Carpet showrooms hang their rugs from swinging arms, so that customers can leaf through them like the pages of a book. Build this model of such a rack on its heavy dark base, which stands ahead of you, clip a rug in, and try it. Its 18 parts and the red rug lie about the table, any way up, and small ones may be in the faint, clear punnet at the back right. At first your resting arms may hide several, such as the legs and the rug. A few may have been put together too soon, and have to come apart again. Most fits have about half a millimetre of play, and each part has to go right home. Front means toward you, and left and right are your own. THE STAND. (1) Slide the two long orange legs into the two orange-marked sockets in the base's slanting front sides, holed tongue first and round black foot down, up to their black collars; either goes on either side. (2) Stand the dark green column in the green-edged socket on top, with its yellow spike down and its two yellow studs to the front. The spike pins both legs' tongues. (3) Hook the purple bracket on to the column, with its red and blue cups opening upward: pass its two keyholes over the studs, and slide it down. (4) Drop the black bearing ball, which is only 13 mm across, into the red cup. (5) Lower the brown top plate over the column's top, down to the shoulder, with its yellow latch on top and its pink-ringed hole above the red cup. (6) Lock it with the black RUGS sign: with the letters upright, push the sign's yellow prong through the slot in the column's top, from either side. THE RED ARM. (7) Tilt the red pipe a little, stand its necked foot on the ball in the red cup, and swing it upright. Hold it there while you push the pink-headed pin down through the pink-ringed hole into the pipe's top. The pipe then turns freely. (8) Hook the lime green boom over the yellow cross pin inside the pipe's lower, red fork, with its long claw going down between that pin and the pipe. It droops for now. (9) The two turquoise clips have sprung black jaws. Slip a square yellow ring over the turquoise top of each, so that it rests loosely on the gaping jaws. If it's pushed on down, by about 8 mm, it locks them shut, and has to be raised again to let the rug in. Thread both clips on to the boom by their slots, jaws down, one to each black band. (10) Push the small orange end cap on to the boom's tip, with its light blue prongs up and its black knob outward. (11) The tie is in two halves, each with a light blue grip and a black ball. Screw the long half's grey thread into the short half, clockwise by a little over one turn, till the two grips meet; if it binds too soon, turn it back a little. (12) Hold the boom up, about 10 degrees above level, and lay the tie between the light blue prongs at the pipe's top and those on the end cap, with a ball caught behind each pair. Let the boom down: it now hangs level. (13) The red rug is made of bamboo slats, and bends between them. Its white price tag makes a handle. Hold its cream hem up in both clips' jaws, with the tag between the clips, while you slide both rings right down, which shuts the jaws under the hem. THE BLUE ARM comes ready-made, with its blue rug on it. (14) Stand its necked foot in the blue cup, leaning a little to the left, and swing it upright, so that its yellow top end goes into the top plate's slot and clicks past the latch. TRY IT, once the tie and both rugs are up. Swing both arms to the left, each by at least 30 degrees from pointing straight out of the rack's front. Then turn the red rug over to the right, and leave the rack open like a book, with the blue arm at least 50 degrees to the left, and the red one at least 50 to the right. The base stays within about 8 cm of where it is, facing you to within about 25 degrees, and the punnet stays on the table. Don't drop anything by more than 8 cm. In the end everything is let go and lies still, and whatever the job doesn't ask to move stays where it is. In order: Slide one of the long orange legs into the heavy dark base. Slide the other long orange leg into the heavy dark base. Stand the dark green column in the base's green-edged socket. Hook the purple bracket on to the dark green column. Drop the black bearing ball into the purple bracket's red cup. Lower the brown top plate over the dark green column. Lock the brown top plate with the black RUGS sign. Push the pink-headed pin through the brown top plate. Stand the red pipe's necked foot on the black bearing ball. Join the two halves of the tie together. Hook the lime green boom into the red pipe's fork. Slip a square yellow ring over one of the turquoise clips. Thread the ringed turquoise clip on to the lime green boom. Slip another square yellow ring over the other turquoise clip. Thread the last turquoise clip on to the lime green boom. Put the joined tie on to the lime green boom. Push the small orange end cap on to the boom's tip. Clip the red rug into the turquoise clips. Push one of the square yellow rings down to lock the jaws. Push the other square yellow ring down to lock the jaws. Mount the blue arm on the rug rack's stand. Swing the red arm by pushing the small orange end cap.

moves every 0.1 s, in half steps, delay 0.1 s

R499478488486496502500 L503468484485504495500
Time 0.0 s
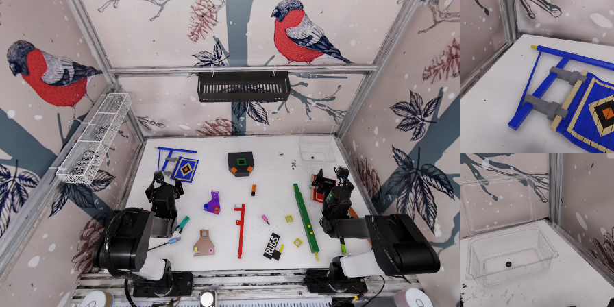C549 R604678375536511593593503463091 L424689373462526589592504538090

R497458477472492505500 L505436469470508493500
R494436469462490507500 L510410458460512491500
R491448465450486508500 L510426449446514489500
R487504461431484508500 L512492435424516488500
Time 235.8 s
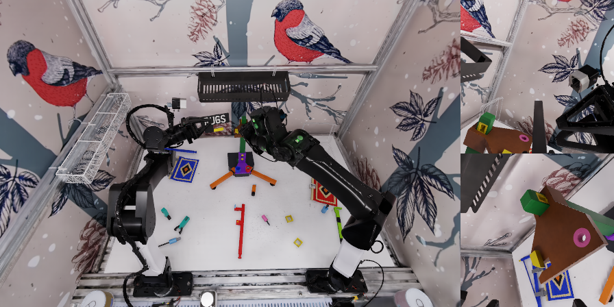C549 R512626383467551579561576476045 L482616390592477531522466409008

R502484525513508499500 L529502561531518505492
R500488524512508499500 L529506548526516505492
R499492522509506500500 L535524544522516505492
R500496515507504499500 L542530534519516506492
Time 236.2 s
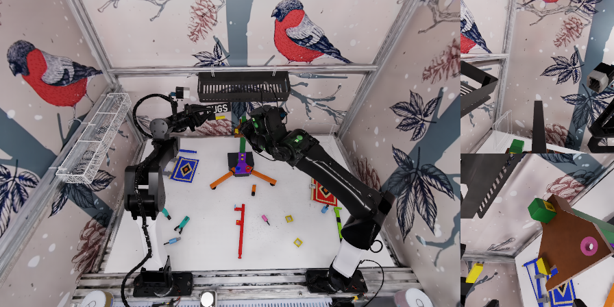C549 R512625385469548582561576478045 L483614401594474521517484403008

R500496509 L544528533520514505492
R503494503 L537530530512512503492
L533534524503508503492
R503504499 L529532518497506503492
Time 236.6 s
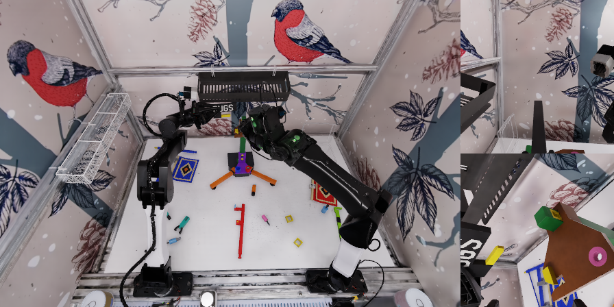C549 R511624387470546584560577479045 L488617406596473511511499401008

R503504499 L527532514494504504492
R503504499 L527530514495504502492
R503504499 L526530516495504502492
R502504496 L523532517495502502492
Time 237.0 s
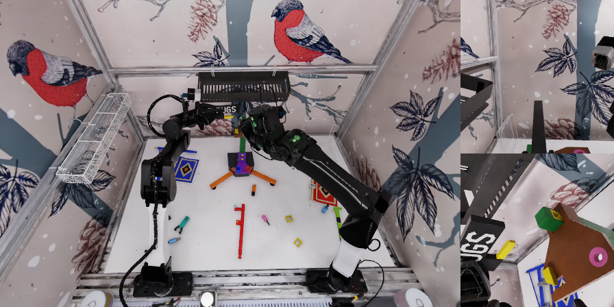C549 R511624387470546584560577480045 L491619406596473508509502400008

R502504496 L523532517492502503492
R500504496 L523530517492502503492
L519528517492502503492
R502498496 L517526516490502502492
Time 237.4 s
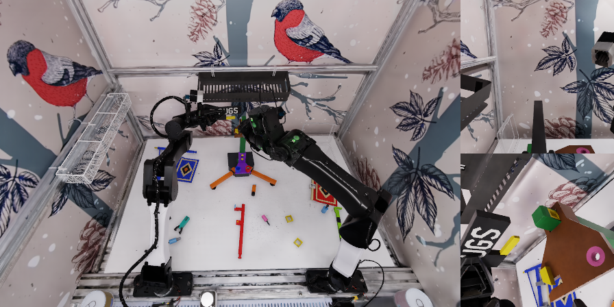C549 R511625387470546584561577479045 L493621407596473507509504400008

R501496498 L513522515490502502492
R501496498 L511520514490502502492
R501494498 L511518514490502502492
R501494498 L511520514488502501492
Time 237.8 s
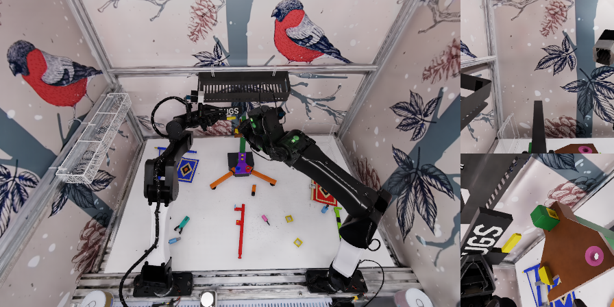C549 R511625387471547583561576479045 L493621407596473507508505400008

R501494498 L510518511488502501492
R502494496 L507514510490500502492
R501494498 L504508506493500501492
R501494498 L501504503
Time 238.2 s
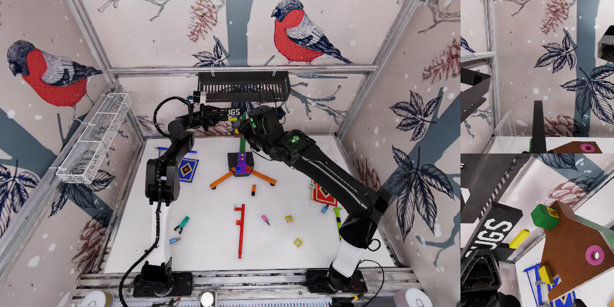C549 R511625387470547583561577479045 L495623408596474507508501400008

R501496498
hold
hold
L499496497
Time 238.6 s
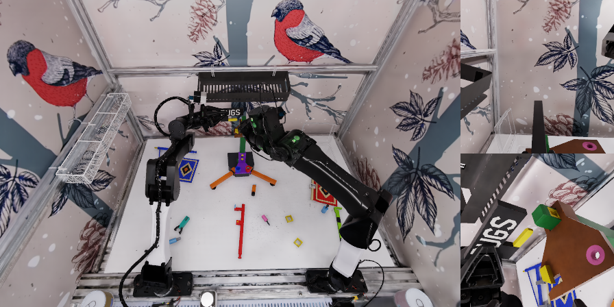C549 R511625386470546583561577479045 L495625409596475508508499400008

L499494497
L499494497
L499494497
L499494497
L499494497
L499494497
L499494497
L499494497
L499494497
L499494497
L499494497
L499494497
L505496498
L511498496502500501492
L512500497
L518500495
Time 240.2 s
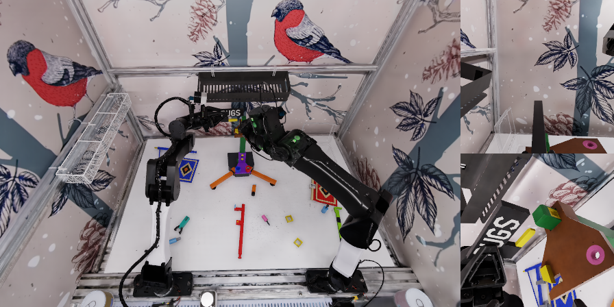C549 R511624386470546583561577479045 L495625409597475508508499400008

L519496493504498502492
L516494494
L510488493
L504488495
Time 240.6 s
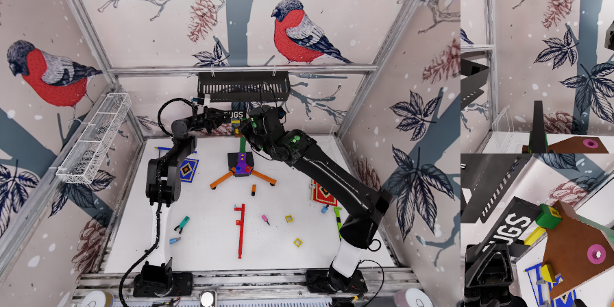C549 R511624386470546583561577479045 L498627409597476508508498400008

L502490496
L502490496
L502490496
L502490496
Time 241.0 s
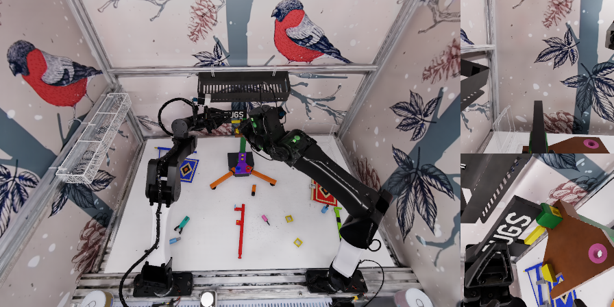C549 R511624386470546583561577479045 L498626409597476508508499400008

L501490498
L500494500
hold
hold
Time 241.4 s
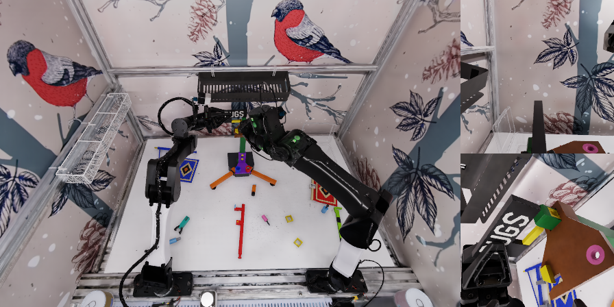C549 R511624386470546583561577479045 L498625408597476508508500400008

hold
L502500501
L504502502
L507504503
L507506503500502500492
L509508504
L509508504
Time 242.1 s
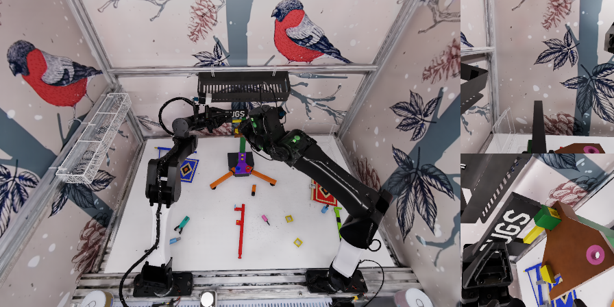C549 R511624386470546583561577479045 L499625408597476508508500400008

L509508504
L510510507
L512508508
L513508506
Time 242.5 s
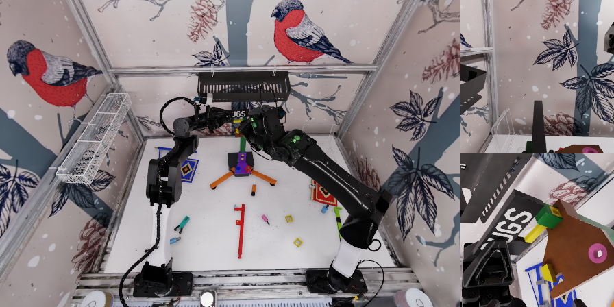C549 R511624386470546583561577479045 L500625408597476507508500400008

L513508506
L515506507
L514506504
L513506501
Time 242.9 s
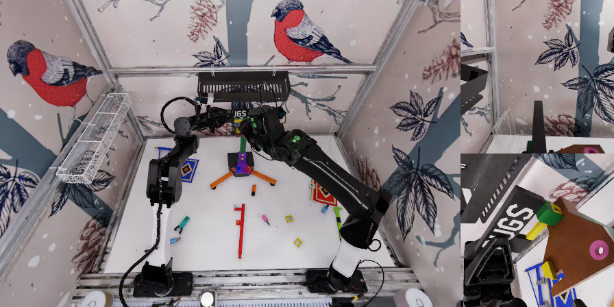C549 R511624386470546583561577479045 L501625409597476508508500400008

L511504500
L511504500
L509504500
L507502499
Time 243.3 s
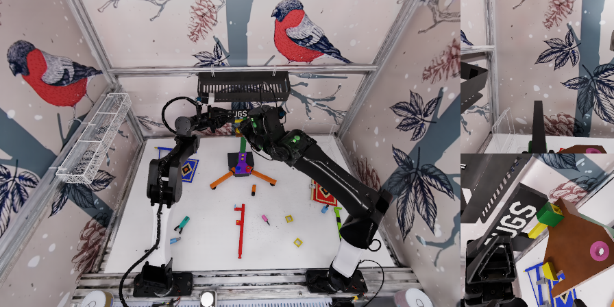C549 R511624386470546583561577479045 L501626409597476508508499400008

L505502498
L504502500
L504502500
L504502500
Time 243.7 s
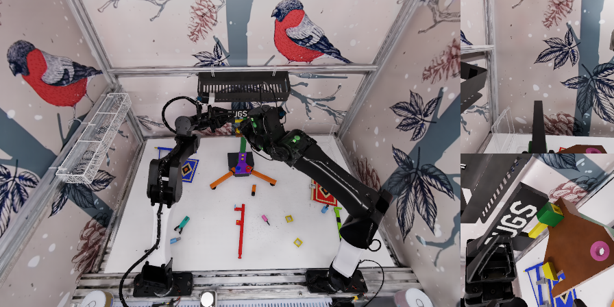C549 R511624386470546583561577479045 L502626409597476508508499400008

hold
hold
hold
hold
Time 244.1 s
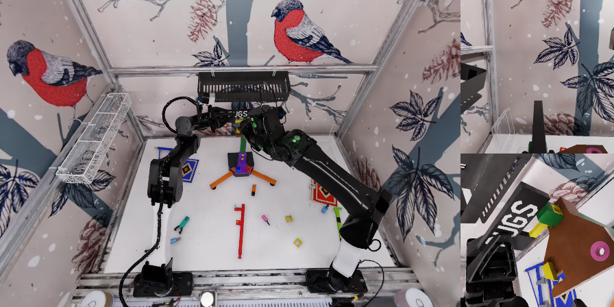C549 R511624386470546583561577479045 L502626409597476507508500400008

hold
L497500501
L492500503
L490498502497500501492
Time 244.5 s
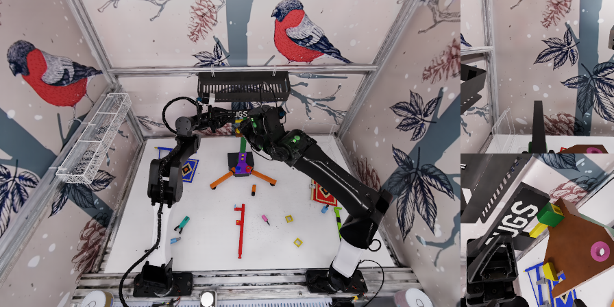C549 R511624386470546583561577479045 L502626409597476507508501400008

L488498503495500502492
L488496503495500502492
L488498503
L488498503
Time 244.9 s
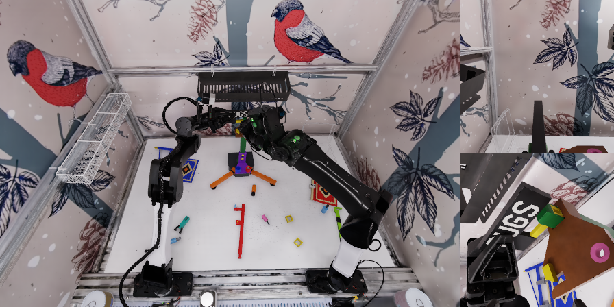C549 R511624386470546583561577479045 L502626409597476507507501400008

L488496503
L491498505
L496498505
L497500503
L497502501
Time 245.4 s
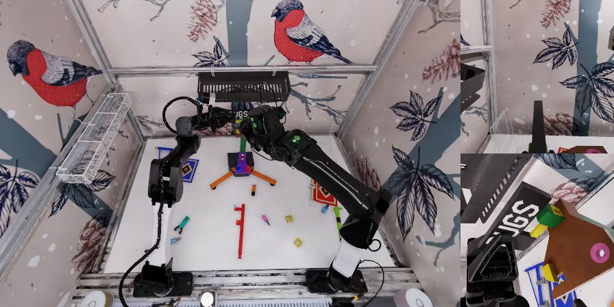C549 R511624386470546583561577479045 L502626409597476507507500400008

L499500497
L499500497
L501498498
L501494498
L501496503
L500498504
L501500503
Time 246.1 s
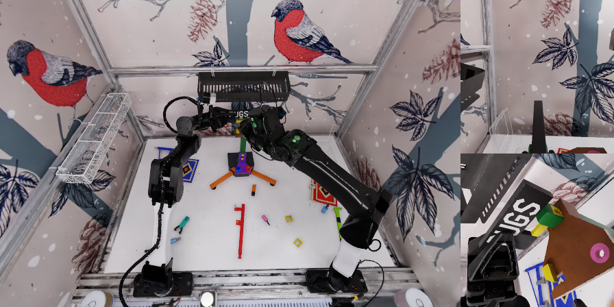C549 R511624386470546583561577479045 L503626409597476507507499400008

L500502500
L501500498
L502500496
L503500497
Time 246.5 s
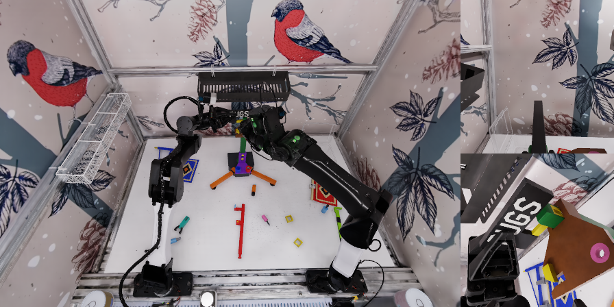C549 R511624386470546583561577479045 L503626409597476507507499400008

L505498498
L504498500
L506498501
hold
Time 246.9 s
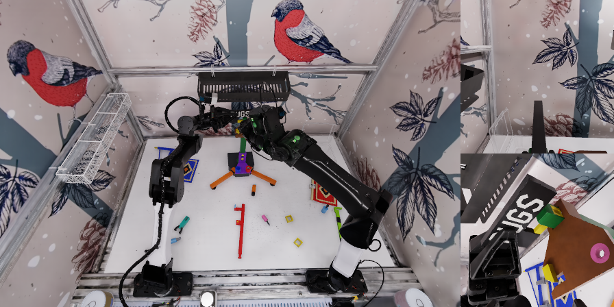C549 R511624386470546583561577479045 L504626409597476507507499400008

hold
hold
L496498500
L496498500
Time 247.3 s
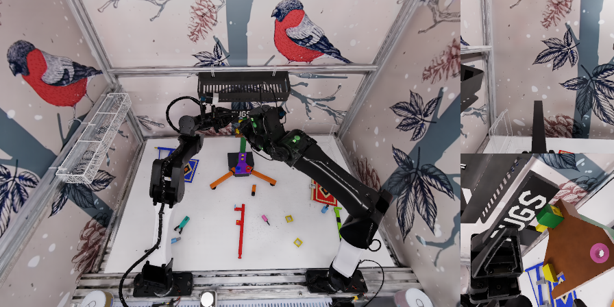C549 R511624386470546583561577479045 L505626409597476507507499400008

L496498498
L495498498
L495498498
L495498496
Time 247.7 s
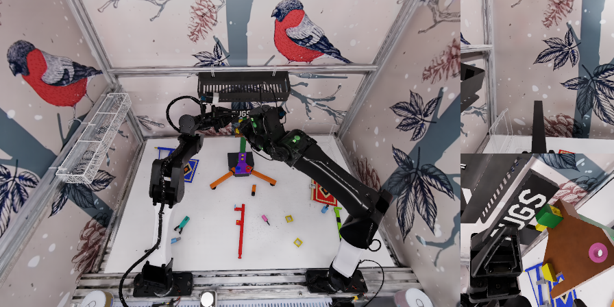C549 R511624386470546583561577479045 L505626409597476507507498400008

L496500498
L497498497
hold
hold
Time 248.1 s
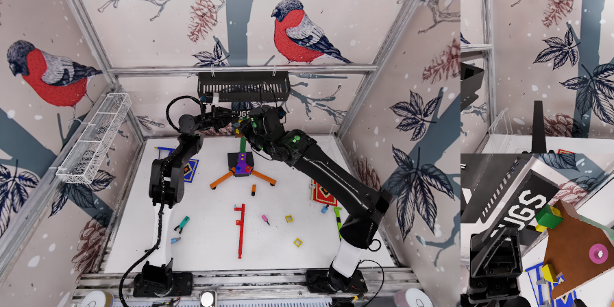C549 R511624386470546583561577479045 L505626409597477507507498400008

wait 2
L505498498
L512498499
L512498499
L514498502
L519498502
L519498502
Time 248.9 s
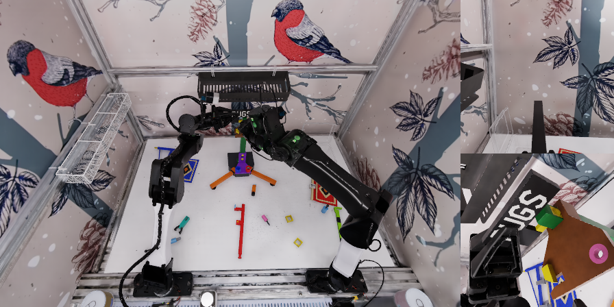C549 R511624386470546583561577479045 L505626409597477507507499400008

L523498504
L525498503
L525496503
L521496503
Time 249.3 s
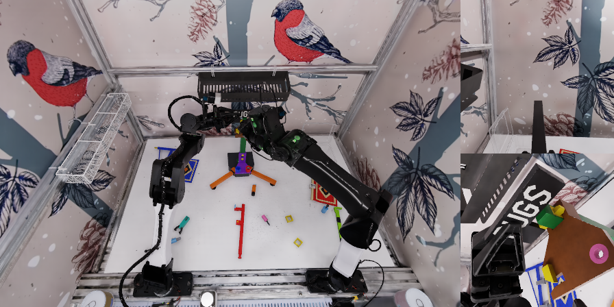C549 R511624386470546583561577479045 L507626409597477507507499400008

L516496503
L512496503
L512496503
L510498502
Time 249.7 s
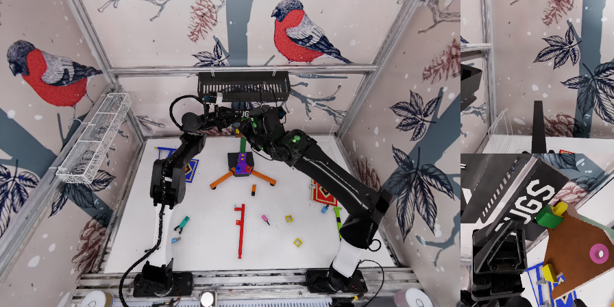C549 R511624386470546583561577479045 L508626409597478508507498400008

L506498501
L504498500
L504498500506500496492
L503498499506500496492
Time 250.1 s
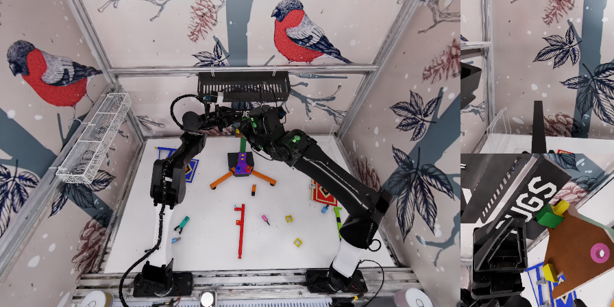C549 R511624386470546583561577479045 L509626409597478508507497400008

L498498499506500496492
L491498500
L491498500
L491498500
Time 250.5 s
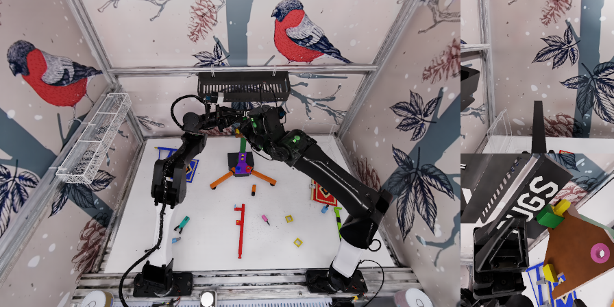C549 R511624386470546583561577479045 L509626409597477506506500400008

L493498501497500501492
L494498504494500504492
L494498504493504501492
L493500506490506498492
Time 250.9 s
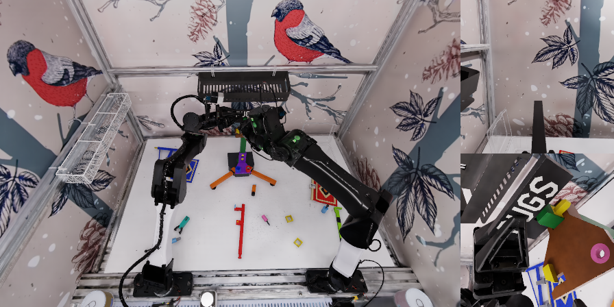C549 R511624386470546583561577479045 L509626409597478506506499400008

L495498502493504492492
L494498499494502489492
L494498499496494489492
L496498500496488489492
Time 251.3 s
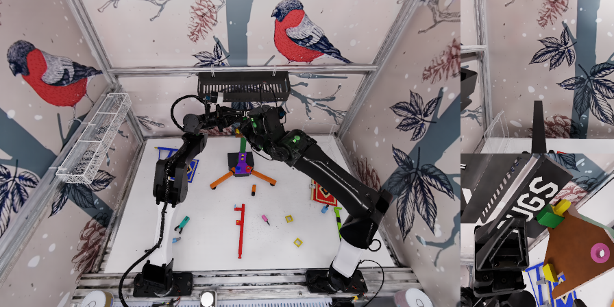C549 R511624386470546583561577479045 L509626409597476504504500400008

L500498500499486497492
L503498499502486505492
L506498501503492512492
L504500500503496517492
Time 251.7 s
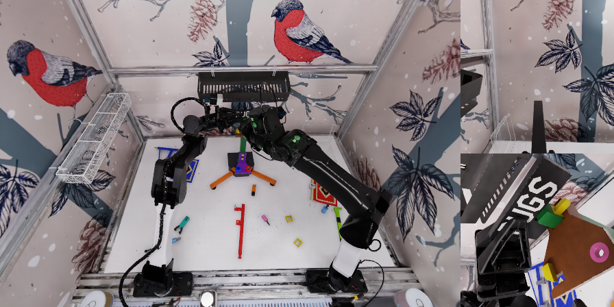C549 R511624386470546583561577479045 L509626409596475508509502400008

L503500499502506514492
L501500498501512512492
L499500497499514502492
L496500498497512492492
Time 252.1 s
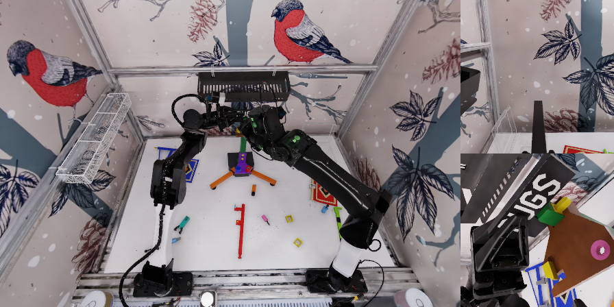C549 R511624386470546583561577479045 L510626409598480506507504400008

L495500496493506486492
L498498495492500483492
L500498496491494487492
L502498501491488491492
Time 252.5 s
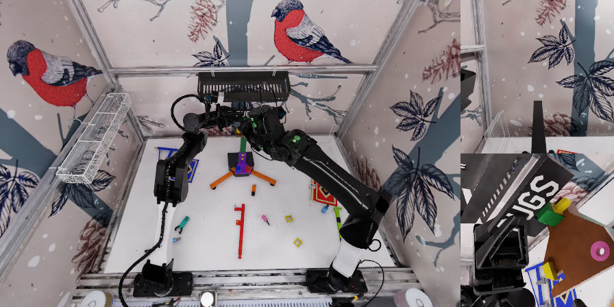C549 R511624386470546583561577479045 L509626409597476503504501400008

L504498500490488498492
L506498501491490505493
L506500501495496506492
L504500500498502504493
